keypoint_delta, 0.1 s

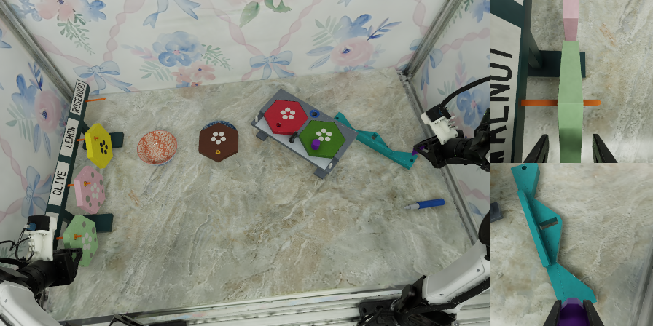R 468 761 446, -32 77 54, 87 2 49, 19. L -417 729 153, 3 81 58, 99 -9 7, 38. Camera 853, -2 88 47, 100 2 0

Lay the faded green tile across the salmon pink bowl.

R502507499516501509483500490 L500500500462504497538496503
